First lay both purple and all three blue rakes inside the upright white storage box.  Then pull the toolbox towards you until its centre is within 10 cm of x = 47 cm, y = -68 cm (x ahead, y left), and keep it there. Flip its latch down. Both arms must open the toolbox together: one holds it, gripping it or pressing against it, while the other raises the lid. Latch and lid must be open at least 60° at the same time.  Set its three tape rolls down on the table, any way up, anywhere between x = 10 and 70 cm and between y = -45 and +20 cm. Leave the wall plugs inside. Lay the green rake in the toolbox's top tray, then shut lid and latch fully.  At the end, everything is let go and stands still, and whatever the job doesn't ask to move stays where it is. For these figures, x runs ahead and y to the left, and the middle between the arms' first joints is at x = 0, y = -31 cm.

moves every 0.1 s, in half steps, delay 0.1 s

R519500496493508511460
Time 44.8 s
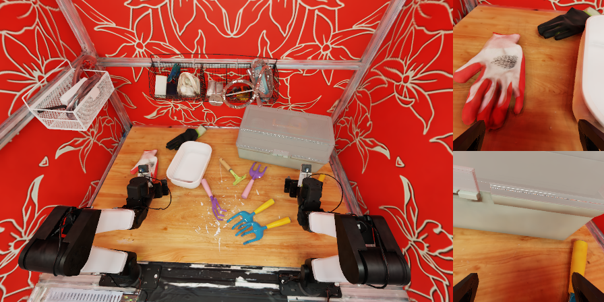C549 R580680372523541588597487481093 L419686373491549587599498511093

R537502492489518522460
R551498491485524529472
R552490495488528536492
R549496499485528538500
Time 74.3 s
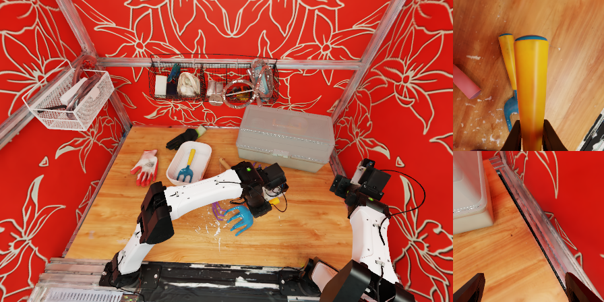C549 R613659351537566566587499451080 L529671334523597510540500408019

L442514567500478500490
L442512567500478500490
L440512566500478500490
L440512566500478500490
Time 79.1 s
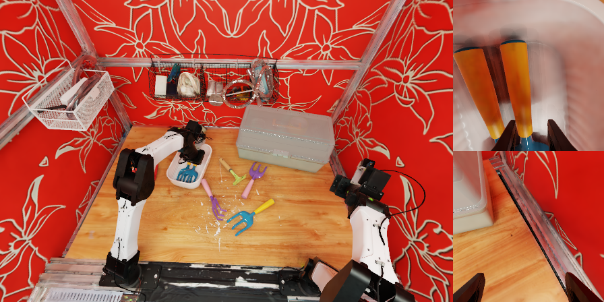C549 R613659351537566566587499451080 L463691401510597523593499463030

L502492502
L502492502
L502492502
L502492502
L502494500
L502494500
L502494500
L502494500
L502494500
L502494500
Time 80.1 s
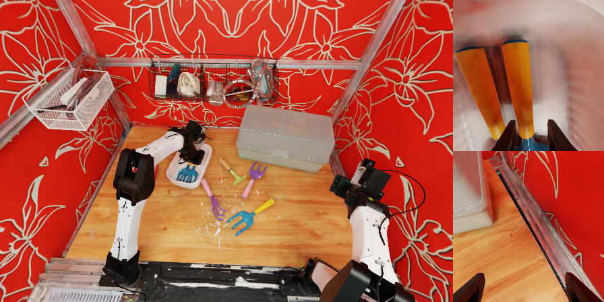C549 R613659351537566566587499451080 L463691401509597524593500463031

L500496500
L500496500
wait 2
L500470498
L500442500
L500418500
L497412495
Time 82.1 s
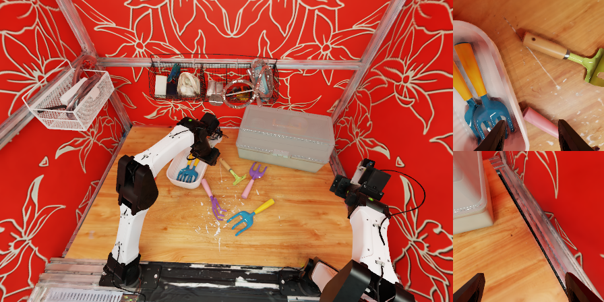C549 R613659351537566566587499451080 L482670386513597520584500445052

L566498445503524497500
L566498443503524495500
L568498444503524495500
L566498443503524497500
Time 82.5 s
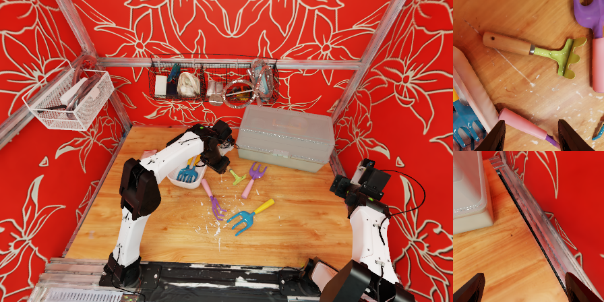C549 R613659351537566566587499451080 L491671378515597518578500437052

L566498445503524497500
L566500445503524497500
L566504445501524496500
L566506445501524496500
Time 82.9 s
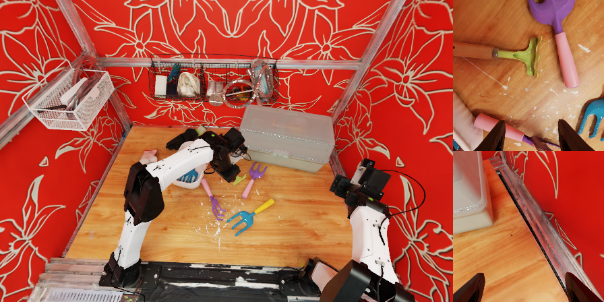C549 R613659351537566566587499451080 L503671368518597517568500427052

L568508445501524496500
L570510446500524498500
L573516449500524498500
L573528449498522500500
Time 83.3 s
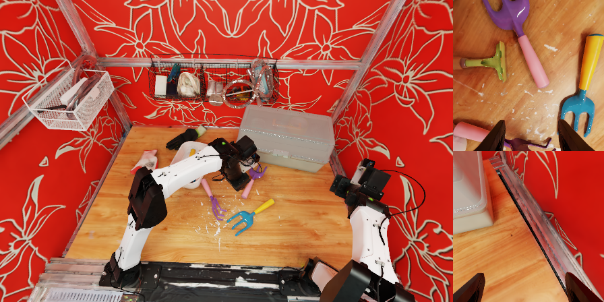C549 R613659351537566566587499451080 L514670359521596516559501420052

L565546447498520502500
L561556448495516503500
L555560455498512502500
L549560466498508500500
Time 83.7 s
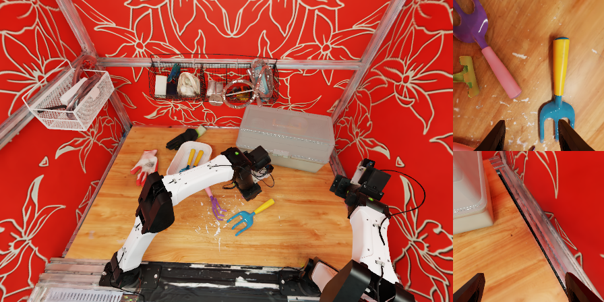C549 R613659351537566566587499451080 L523674350522597514551501414052

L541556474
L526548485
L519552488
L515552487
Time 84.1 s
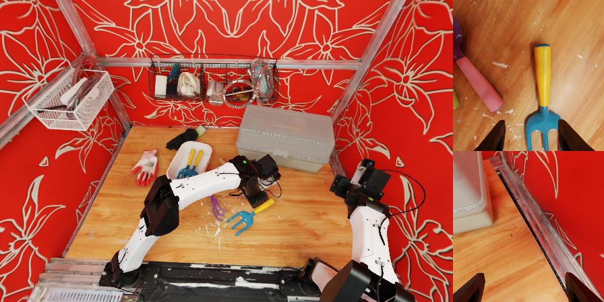C549 R613659351537566566587499451080 L529677347525596514548500412052

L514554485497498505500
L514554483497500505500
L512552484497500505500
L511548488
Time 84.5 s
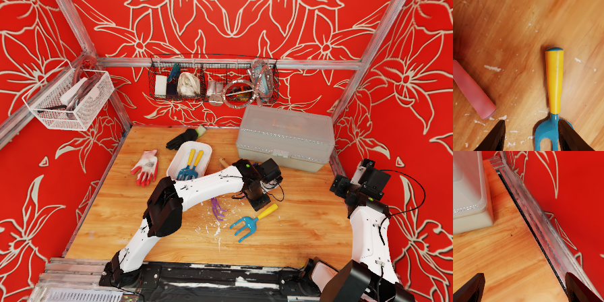C549 R613659351537566566587499451080 L532680345525596513549500413052

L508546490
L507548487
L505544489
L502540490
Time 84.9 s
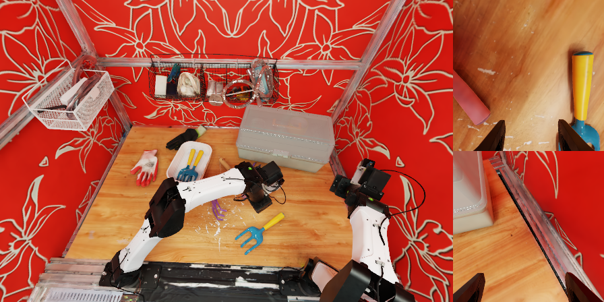C549 R613659351537566566587499451080 L533682344525596513549500413052

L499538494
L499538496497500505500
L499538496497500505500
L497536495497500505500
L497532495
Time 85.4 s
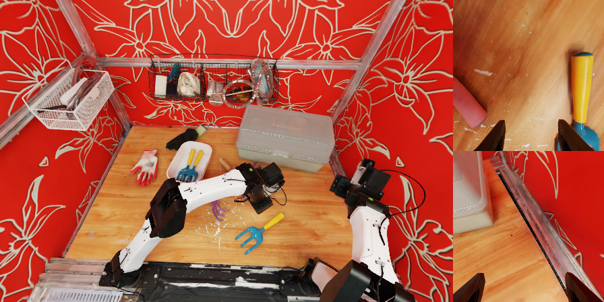C549 R613659351537566566587499451080 L534684344524596513549500413052

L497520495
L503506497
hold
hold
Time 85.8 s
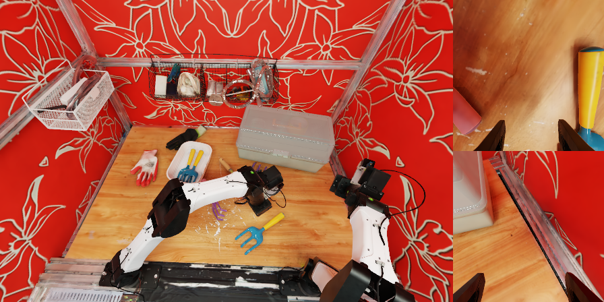C549 R613659351537566566587499451080 L533687343522597512549500413052

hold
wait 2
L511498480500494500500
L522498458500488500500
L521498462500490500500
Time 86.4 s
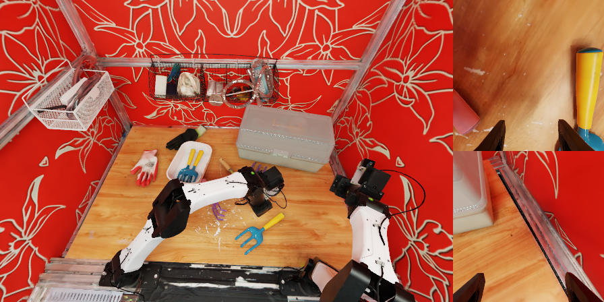C549 R613659351537566566587499451080 L534687342522597512550500413052

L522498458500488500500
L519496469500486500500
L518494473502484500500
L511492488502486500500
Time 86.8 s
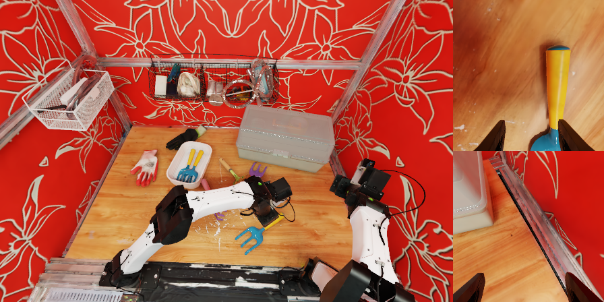C549 R613659351537566566587499451080 L538688334522597513553499415052

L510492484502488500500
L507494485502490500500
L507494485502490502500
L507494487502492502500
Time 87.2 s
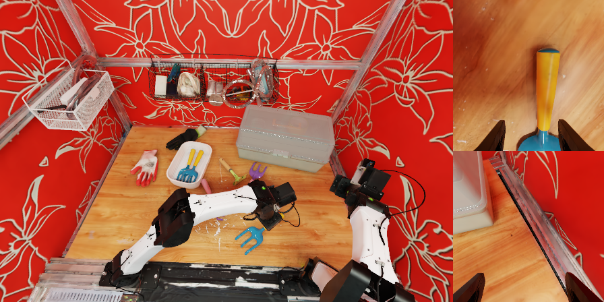C549 R613659351537566566587499451080 L540688331522597514557499418052

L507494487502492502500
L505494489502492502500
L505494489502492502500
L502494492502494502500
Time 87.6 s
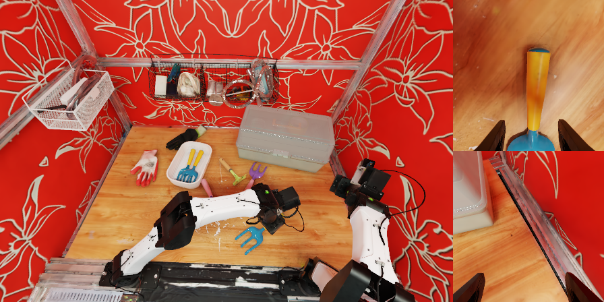C549 R613659351537566566587499451080 L542688328521597515560499420052

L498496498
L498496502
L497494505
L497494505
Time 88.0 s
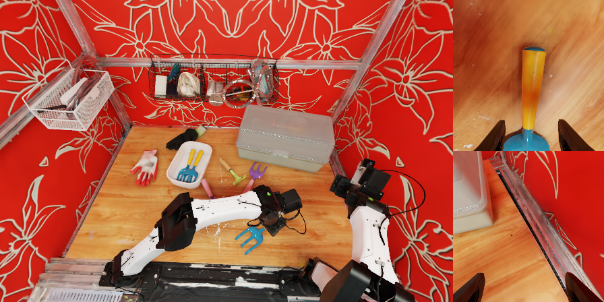C549 R613659351537566566587499451080 L542688327521597515561499421052

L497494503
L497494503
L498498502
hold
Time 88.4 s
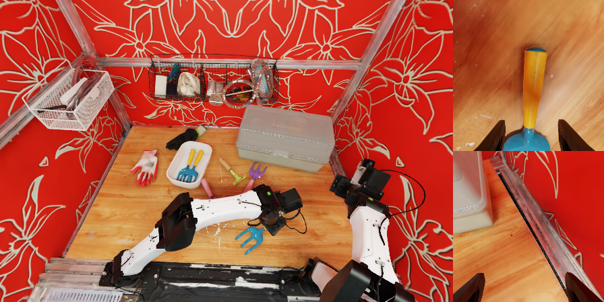C549 R613659351537566566587499451080 L542687327520597516561500421052

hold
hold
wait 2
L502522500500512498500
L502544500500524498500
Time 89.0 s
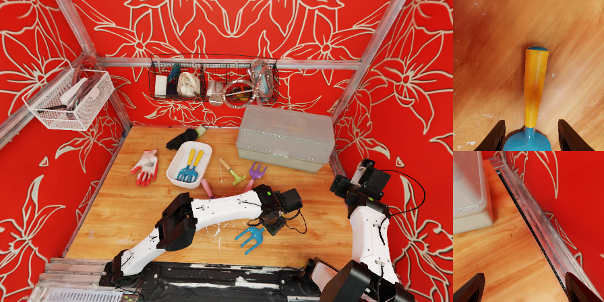C549 R613659351537566566587499451080 L542687327520597516561501421052

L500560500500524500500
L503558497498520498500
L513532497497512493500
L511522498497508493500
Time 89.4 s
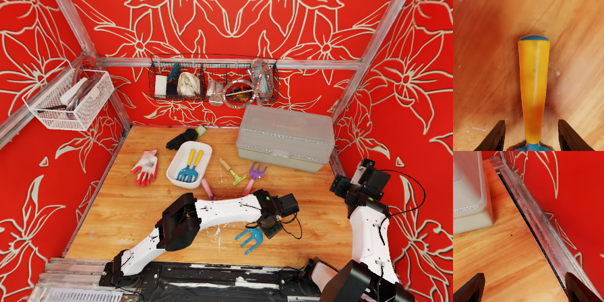C549 R613659351537566566587499451080 L541695327519597516555503416052

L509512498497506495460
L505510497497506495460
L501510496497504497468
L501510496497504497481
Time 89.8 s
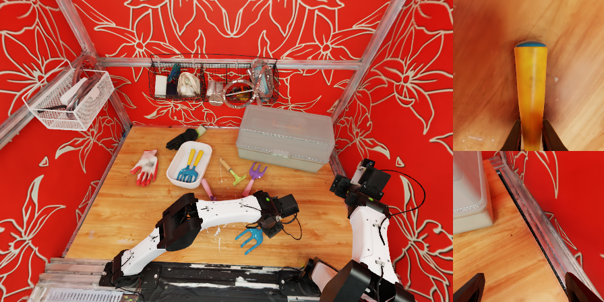C549 R613659351537566566587499451080 L542696327521597516554502416020

L499510496497504497482
L499510496496504499482
L499486496
L499460496
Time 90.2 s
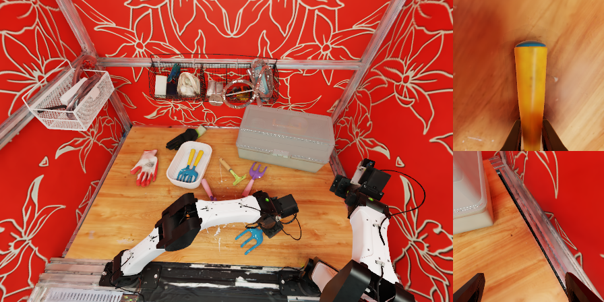C549 R613659351537566566587499451080 L542696327521596516553502415020

L499436496
L500414498
L500402502
L492404500
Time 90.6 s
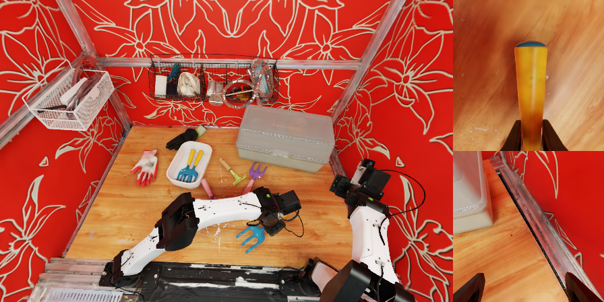C549 R613659351537566566587499451080 L543689326523596514552500414020

L484412498
L480418498499498506490
L478448497498498508490
L476476497498498510490
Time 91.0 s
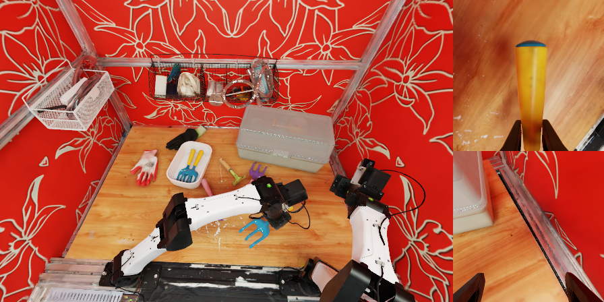C549 R613659351537566566587499451080 L545674327526595515552499414020

L478494497498498510490
L484498498498498508490
L492492500
L495484503
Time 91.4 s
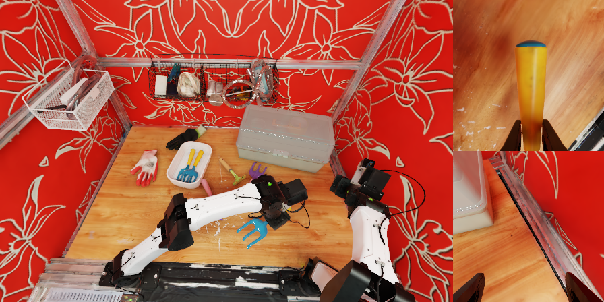C549 R613659351537566566587499451080 L543674326522597514552500414020

L498484502
L496492501
L496498501
hold
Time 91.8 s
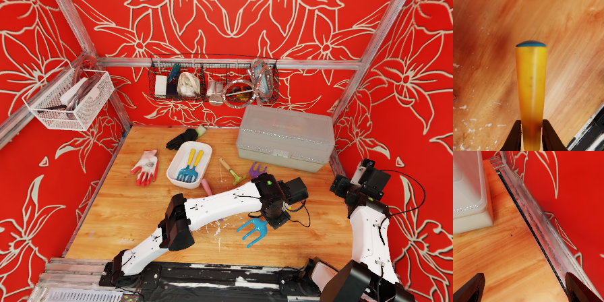C549 R613659351537566566587499451080 L542673326522597514552500414019

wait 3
L479498520500494500490
L458498540500488500490
L443492555500484498490
L444470565502482490490
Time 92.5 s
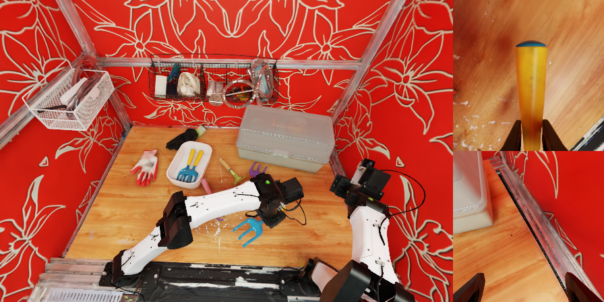C549 R613659351537566566587499451080 L537678329516598512555502416019

L453454563505484485490
L456456558508486483490
L455466553507486487490
L453474555505486489490
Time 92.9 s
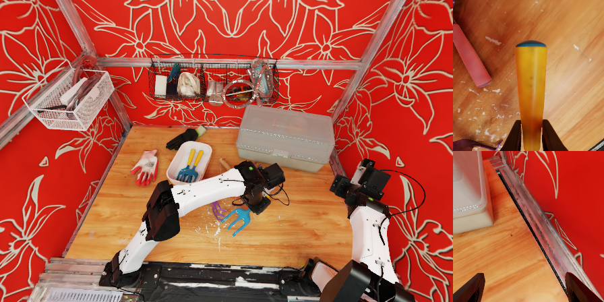C549 R613659351537566566587499451080 L526676340515598514564502423019

L454476559505486489490
L450476558504486491490
L450474557506488491490
L451472555506490491490
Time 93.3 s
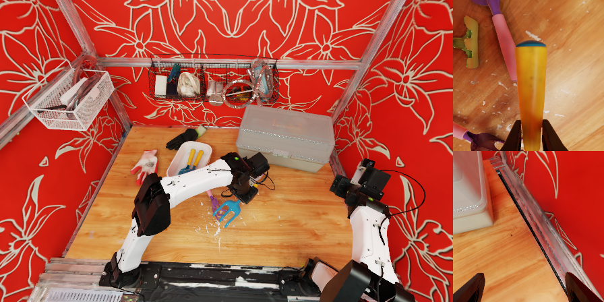C549 R613659351537566566587499451080 L516676350514598516572501430019

L451474555506490491490
L448474556506490491490
L448476556506490493490
L447476554506490493490
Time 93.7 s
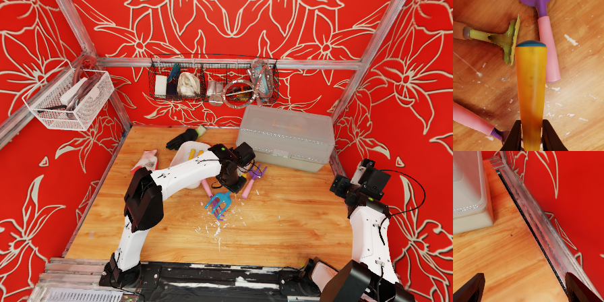C549 R613659351537566566587499451080 L506675359513598518578501437019

L449478554506490493490
L447478552506490493490
L447478554506490493490
L447478554506490493490
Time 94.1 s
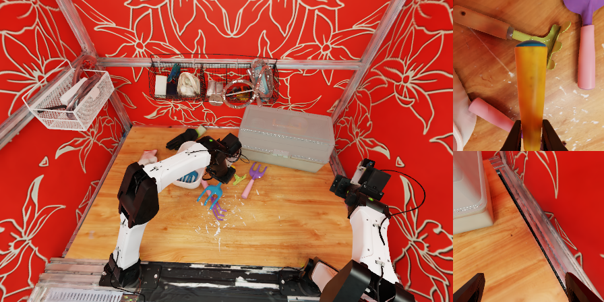C549 R613659351537566566587499451080 L495675369511598519584501445019

L447476554506490493490
L447476554508490494490
L449476554508490494490
L450476557508490494490
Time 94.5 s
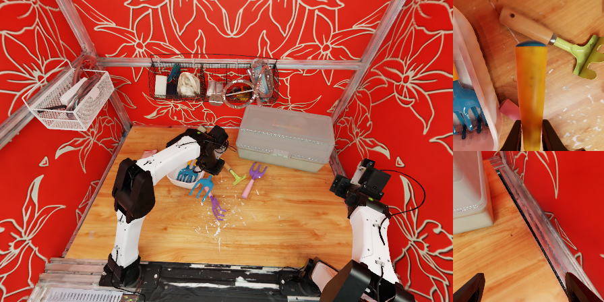C549 R613659351537566566587499451080 L485675378509598520588501453019

L451476561507490495490
L453476563507490495490
L451484563505490497490
L448502556500490498490
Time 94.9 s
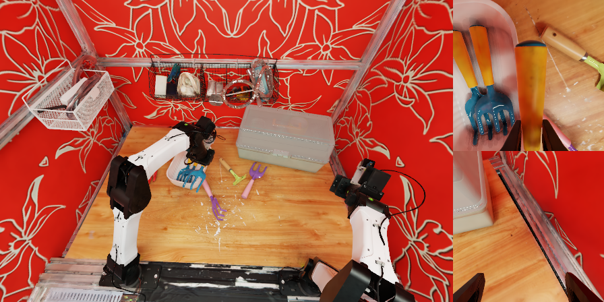C549 R613659351537566566587499451080 L475671388509596525592501462019

L445512553496490499490
L447510554496490499490
L449510554498490500490
L451512553500490500490
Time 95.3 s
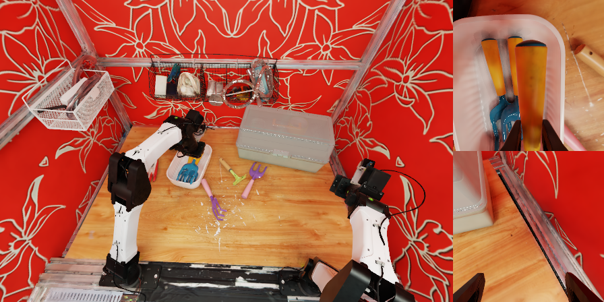C549 R613659351537566566587499451080 L464672397507596525596500471019

L468532534
L485548521
L502542511
L509546506
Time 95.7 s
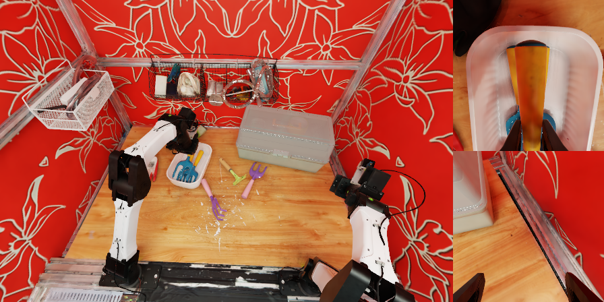C549 R613659351537566566587499451080 L457675402506597525597501477019

L510544508
L511546507
L510534508
L510530510
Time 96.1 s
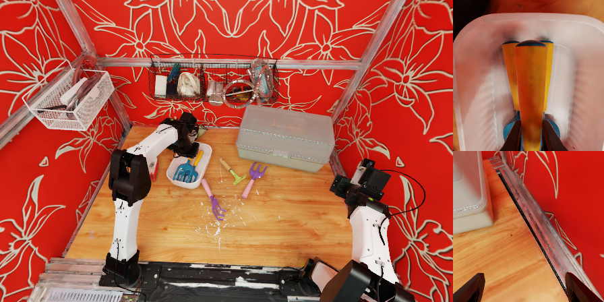C549 R613659351537566566587499451080 L457681402505597524597501476019

L510530510
L510534510
L510534510
L510536510
